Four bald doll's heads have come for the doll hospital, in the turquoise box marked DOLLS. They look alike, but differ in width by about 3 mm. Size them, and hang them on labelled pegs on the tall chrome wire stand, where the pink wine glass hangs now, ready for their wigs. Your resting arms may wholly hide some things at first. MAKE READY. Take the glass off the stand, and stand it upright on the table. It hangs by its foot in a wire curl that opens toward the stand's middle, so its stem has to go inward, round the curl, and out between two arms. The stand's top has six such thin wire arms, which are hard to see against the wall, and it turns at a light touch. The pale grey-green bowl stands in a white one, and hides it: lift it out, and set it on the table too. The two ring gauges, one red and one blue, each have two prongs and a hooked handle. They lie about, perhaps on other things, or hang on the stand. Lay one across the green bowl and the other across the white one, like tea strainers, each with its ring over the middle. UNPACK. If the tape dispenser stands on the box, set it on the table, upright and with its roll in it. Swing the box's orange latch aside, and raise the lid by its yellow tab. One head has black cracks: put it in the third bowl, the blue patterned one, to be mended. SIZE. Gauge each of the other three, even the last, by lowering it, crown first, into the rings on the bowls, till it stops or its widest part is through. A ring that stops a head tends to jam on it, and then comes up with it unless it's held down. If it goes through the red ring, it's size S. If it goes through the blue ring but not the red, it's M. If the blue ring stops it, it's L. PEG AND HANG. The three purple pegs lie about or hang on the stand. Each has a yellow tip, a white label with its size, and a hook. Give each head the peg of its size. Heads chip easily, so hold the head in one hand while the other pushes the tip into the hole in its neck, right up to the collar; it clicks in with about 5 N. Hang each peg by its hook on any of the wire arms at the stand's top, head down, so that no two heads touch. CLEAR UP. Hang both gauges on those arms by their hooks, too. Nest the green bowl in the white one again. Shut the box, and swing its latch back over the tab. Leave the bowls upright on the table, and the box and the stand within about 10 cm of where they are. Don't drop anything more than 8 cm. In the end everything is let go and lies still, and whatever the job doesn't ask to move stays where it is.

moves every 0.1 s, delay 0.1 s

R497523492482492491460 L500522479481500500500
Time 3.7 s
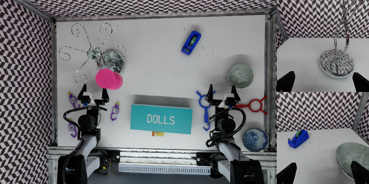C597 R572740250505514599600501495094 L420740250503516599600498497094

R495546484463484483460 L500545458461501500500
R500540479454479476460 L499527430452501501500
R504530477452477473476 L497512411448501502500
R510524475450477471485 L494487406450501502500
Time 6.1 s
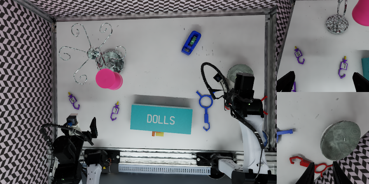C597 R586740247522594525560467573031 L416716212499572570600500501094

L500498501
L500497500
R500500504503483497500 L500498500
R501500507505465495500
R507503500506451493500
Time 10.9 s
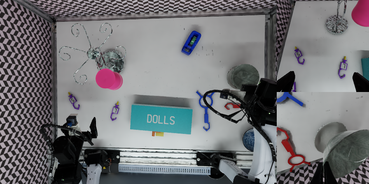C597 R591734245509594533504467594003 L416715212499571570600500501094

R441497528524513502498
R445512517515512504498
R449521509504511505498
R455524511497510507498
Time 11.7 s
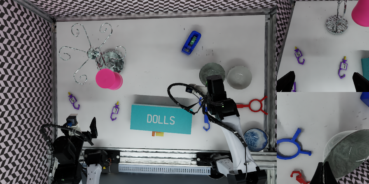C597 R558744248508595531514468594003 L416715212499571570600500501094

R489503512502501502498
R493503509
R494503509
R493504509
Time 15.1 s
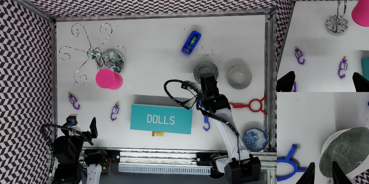C597 R555754251507594532517467593029 L416715212499571570600500501094

R512468477496526504500
R521478479495539507500
R528490478493548509500
R533498475491554509511
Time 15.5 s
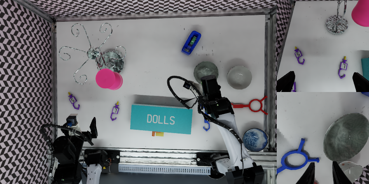C597 R556748246508596528540471587030 L416715212499571570600500501094

R535500475490556510511
R533499477490556510505
R531500477490555510500
R530503477489555511500
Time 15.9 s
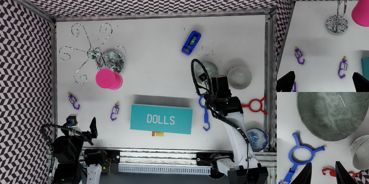C597 R566747242511598518582481555040 L416715212499571570600500501094

R528506476488555511500
R527506477487555512500
R526505477488554512500
R526504478488554512500
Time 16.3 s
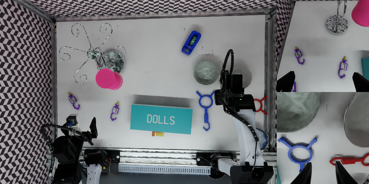C597 R576749238507600506600492505040 L416715212499571570600500501094

R526504478488554512500
R525504479488554513500
R525504479488554513500
R525503479488554513500
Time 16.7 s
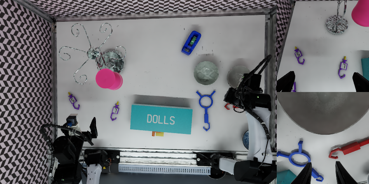C597 R586750234497600498588502453040 L416715212499571570600500501094

R524502480488554513500
R524502480489553513500
R524502480489552513500
R523502481489548513500
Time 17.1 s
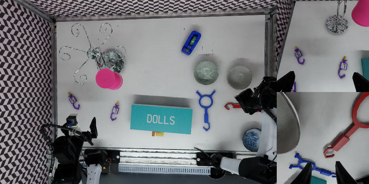C597 R596751230485599497551506414040 L416715212499571570600500501094

R521503481489543512500
R516503483491531510500
R512501484492520507500
R505500487494511505500
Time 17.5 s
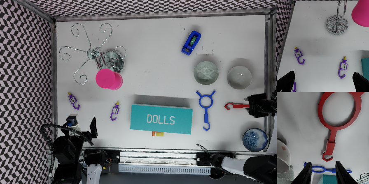C597 R605753227476597501512504401040 L416715212499571570600500501094

R500500489494506504500
R498500490495503504500
R498500490495502504500
R497500490495501504500
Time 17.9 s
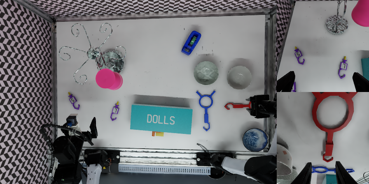C597 R606753226476597501506503400040 L416715212499571570600500501094

R498500490495501504500
R498499491495501503500
R499499494497501502500
R499498497
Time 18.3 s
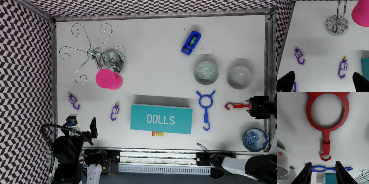C597 R605753224473596499505500400040 L416715212499571570600500501094

R499499498
hold
hold
hold
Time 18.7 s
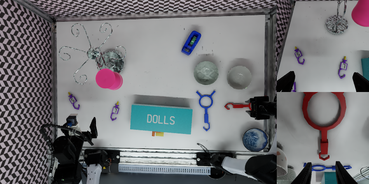C597 R605753224473596497505499400040 L416715212499571570600500501093

R499511506503501500500
R498523510505502499500
R494534508505502500500
R490540504503502500500
R489534500501500501500
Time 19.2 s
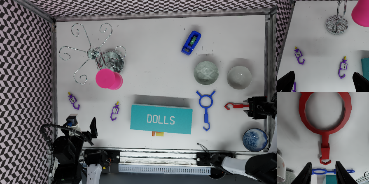C597 R604758223472596499502500400040 L416715212499571570600500501093

R487528497499499501500
R490518499
R493511501
R496507502
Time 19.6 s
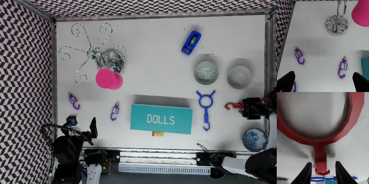C597 R602765222470595498502499400040 L416715212499571570600500501093

R496506502
R496506501
R496506501
R496505500
